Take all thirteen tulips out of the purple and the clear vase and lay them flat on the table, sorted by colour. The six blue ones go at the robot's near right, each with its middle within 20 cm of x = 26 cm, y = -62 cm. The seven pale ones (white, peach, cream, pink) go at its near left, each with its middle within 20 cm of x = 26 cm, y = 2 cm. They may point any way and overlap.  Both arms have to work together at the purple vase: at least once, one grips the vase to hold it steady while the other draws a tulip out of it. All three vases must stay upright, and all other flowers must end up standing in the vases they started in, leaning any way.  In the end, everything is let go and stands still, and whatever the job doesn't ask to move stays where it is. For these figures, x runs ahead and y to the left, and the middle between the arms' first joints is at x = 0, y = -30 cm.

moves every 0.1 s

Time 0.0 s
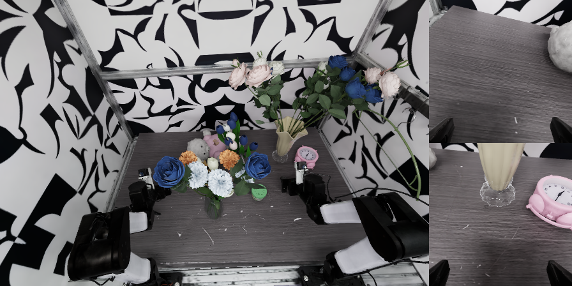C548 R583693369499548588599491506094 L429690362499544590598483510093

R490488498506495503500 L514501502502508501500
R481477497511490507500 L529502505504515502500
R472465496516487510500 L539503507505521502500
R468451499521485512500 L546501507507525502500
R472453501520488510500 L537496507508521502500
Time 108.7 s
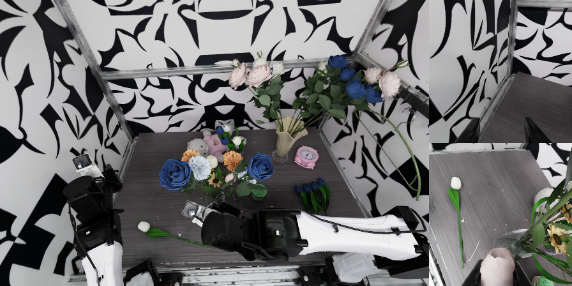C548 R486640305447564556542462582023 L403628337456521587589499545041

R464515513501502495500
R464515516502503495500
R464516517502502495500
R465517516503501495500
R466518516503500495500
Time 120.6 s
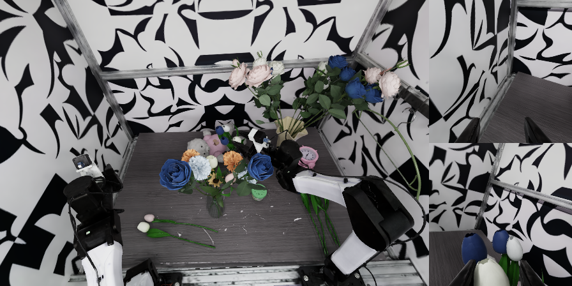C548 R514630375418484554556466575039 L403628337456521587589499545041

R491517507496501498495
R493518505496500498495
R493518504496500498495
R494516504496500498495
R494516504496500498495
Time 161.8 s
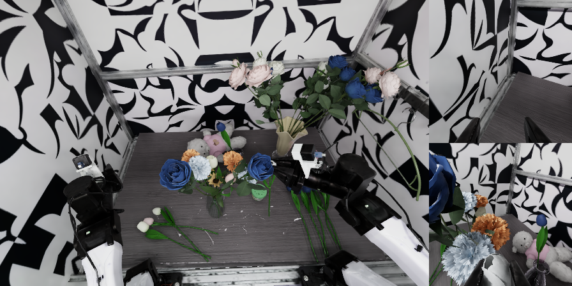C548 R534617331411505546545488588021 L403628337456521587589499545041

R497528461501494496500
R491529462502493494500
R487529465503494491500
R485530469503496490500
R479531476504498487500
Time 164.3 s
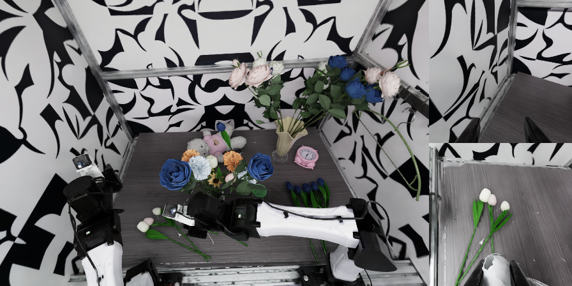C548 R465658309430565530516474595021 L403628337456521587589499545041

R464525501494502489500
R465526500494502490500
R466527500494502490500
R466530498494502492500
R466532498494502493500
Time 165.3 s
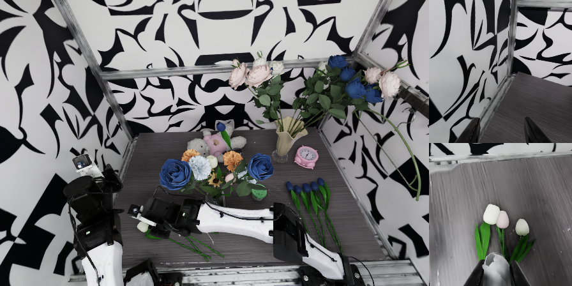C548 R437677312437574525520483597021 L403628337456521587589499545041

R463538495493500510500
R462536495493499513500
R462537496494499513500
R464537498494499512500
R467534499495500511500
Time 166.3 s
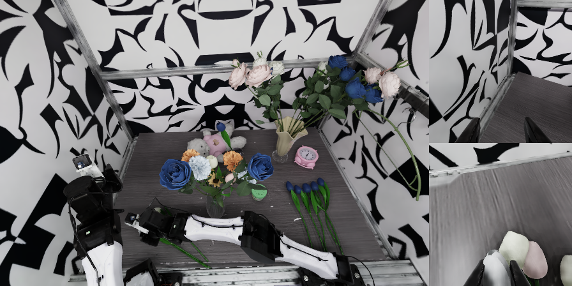C548 R419699312426564519521496598021 L403628337456521587589499545041

R489519499498500503500
R492515498
R492514498
R492513499
R492515500
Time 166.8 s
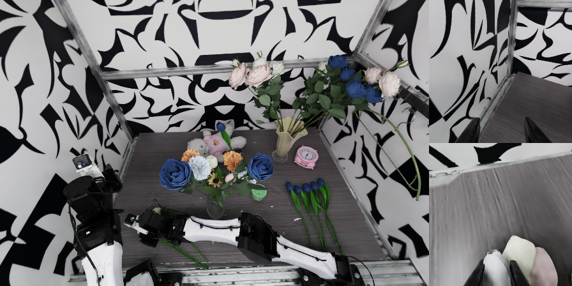C548 R418702312424563518521497598021 L403628337456521587589499545041

R493518499
R494517499
R495515498499500500522
R498515498499500499522
R499516498499500498513
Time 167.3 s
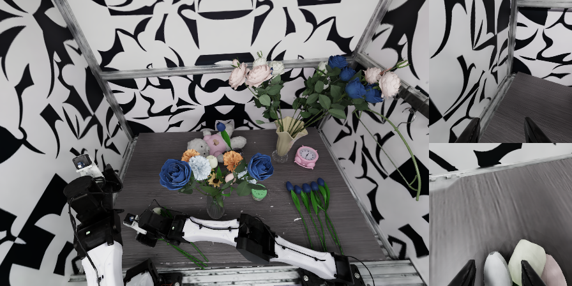C548 R416702312423561518521498598042 L403628337456521587589499545041

R500517498
R500517498
R502516498
R503516499499500497500
R504516498499500497500
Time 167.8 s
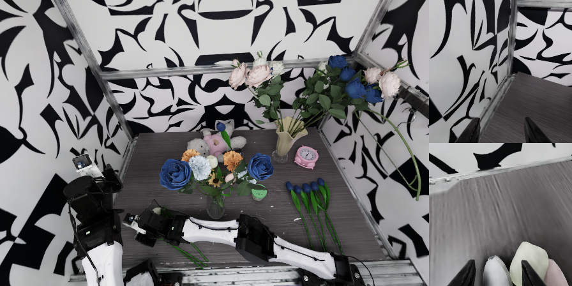C548 R414702312422560518521498598042 L403628337456521587589499545041

R504515498499500496500
R505515498499500496500
R505514498499500496500
R506514499499500496500
R506513499499500496500
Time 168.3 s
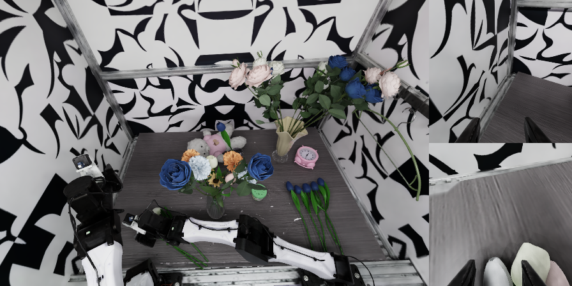C548 R414703312422559518521498598042 L403628337456521587589499545041

R506513499499500496500
R506513499499500496500
R506512499499500496500
R506512499499500496500
R505510499499500496500
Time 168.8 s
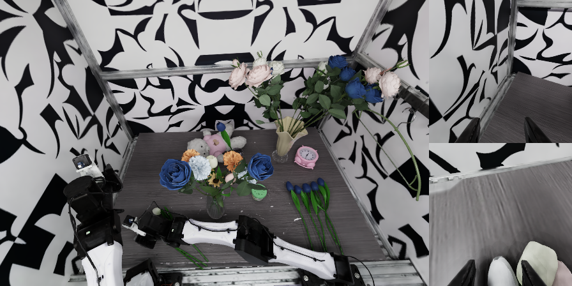C548 R415705310423561517520498598042 L403628337456521587589499545041

R504508499499500497500
R498494503
R498493505
R498493504
R498493504
R498493504
R498493504
R498493504
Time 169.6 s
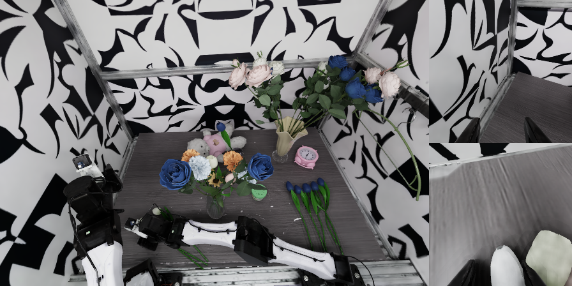C548 R416708309424563516520499598042 L403628337456521587589499545041

R498493504
R498494503
R497494502
R497494501
R497494501
R497494501
R497494501
R497494501
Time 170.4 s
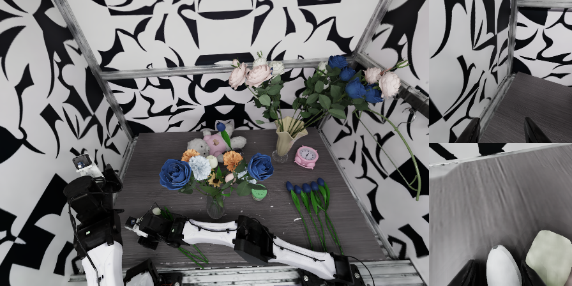C548 R416708310425564516520499598042 L403628337456521587589499545041

R497494500
R497494500
R497494499
R497494499
R497494499
R497495499
R498495499
R498495499
R498495499
R498495499
R498495499
R498496499
R498497499
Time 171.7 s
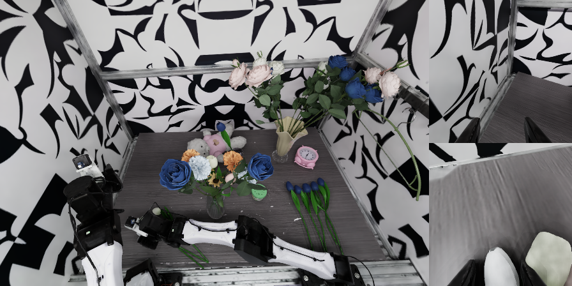C548 R416707311424563517521499598042 L403628337456521587589499545041

R499497499
R499498499
R499498499
R506483498
R513468496
R527449495
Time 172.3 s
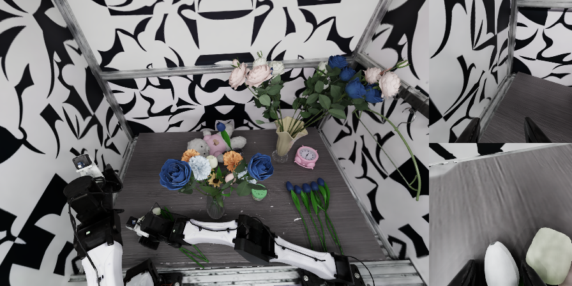C548 R417708311425563517521498598042 L403628337456521587589499545041

R537431495
R525432498501500504500
R528427501502500507500
R539435500501500507500
R551454498500500503500
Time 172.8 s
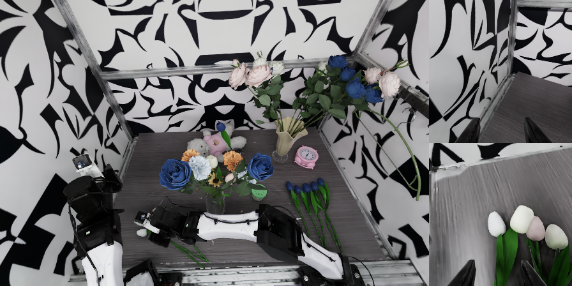C548 R435691309427566517521498598042 L403628337456521587589499545041

R546455500501501505500
R537455501502500508500
R537462499502500508500
R539467498502500508500
R539469499502501508500
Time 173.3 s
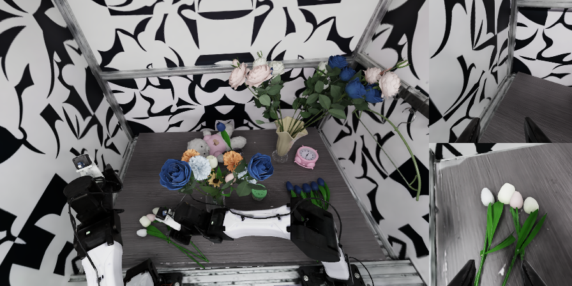C548 R453684309426565520523497597042 L403628337456521587589499545041

R539470499502501510500
R539471500502501511500
R539474500503501512500
R538476499503501512500
R538478499504501513500
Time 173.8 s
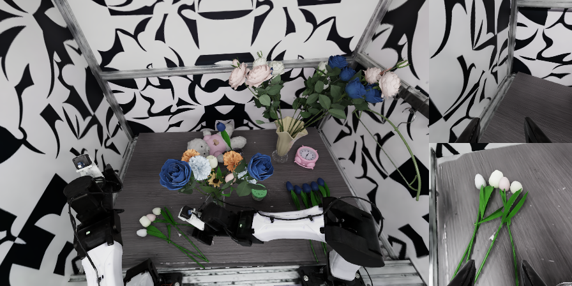C548 R469682310424560523526497596042 L403628337456521587589499545041

R537479499504501513500
R538480501504501514500
R537481503504501514500
R537482503504501514500
R536483506503501515500
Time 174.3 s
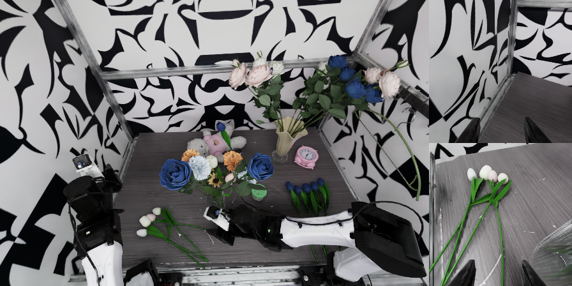C548 R489682311419551528531497595042 L403628337456521587589499545041

R536483509502501516500
R535483511502501517500
R531482517501500518505
R527481520499499519505
R524481523498498519500
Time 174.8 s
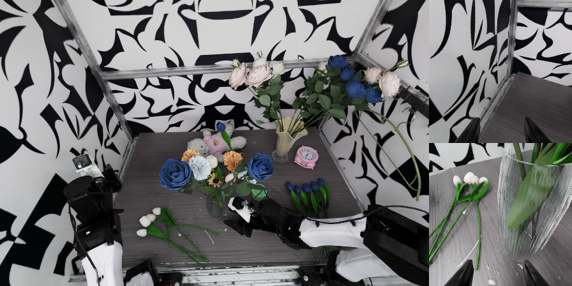C548 R505682321414539533538504592046 L403628337456521587589499545041

R518480525497497519500
R513482526496495518500
R510485527494495517500
R506479527497496514500
R501469530500497513500
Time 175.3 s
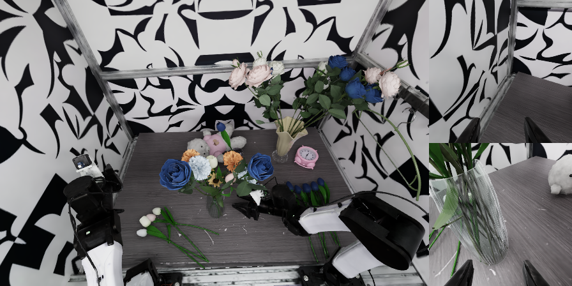C548 R512679336410528535540516590046 L403628337456521587589499545041

R498464531502498512500
R499461539504501508500
R500461545505504505500
R500456550507507501505
R500457552508509498505
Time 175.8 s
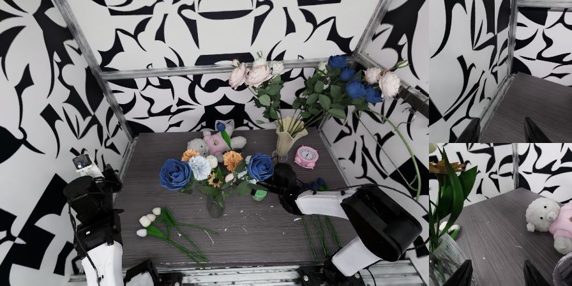C548 R511661355410513542544510589049 L403628337456521587589499545041

R500461551508511494500
R501463553508514492500
R501465553508516489500
R502465553508517488500
R503472546506516487500
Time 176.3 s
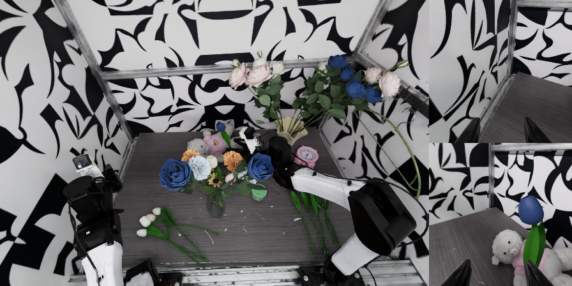C548 R509640377419509558557492582050 L403628337456521587589499545041

R504479538505514488500
R504490527502511489500
R503496521500509490500
R502501512499506493500
R502502506498504495500
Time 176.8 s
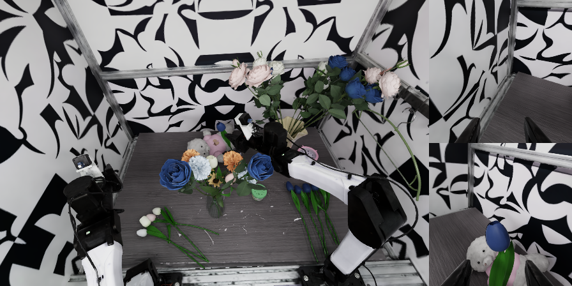C548 R510634387427512568565481573050 L403628337456521587589499545041

R501503502498502497500
hold
hold
R499498500
R500498500
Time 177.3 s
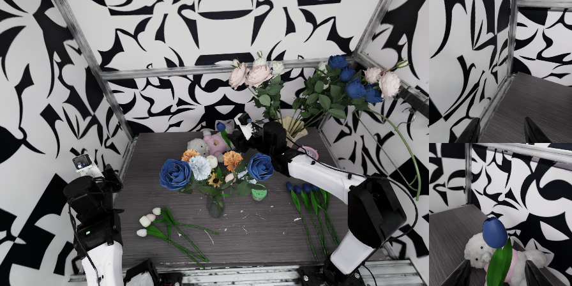C548 R510635388429515568566480573050 L403628337456521587589499545041

hold
hold
hold
R500498499
R500498499
R488500508503499498496
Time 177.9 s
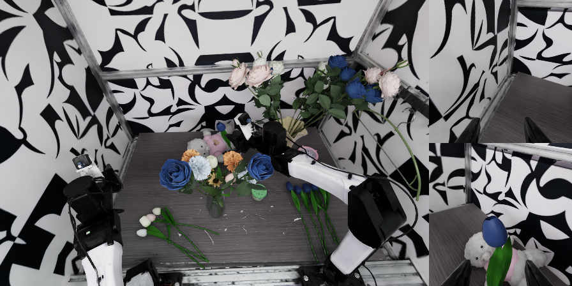C548 R510635388429515569566480573050 L403628337456521587589499545041

R476502517506499495500
R474504518506499495500
R473511518503499495495
R476511519501499497495
R481505519501500498495
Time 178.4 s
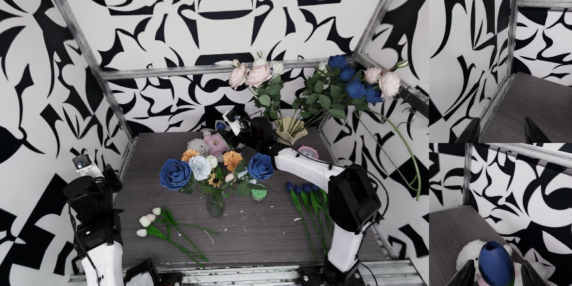C548 R500636396428514568564474572043 L403628337456521587589499545041

R486506513500500499495
R492506505499500499495
R494505502499500499495
R496505501499500499495
R496505500500500499495
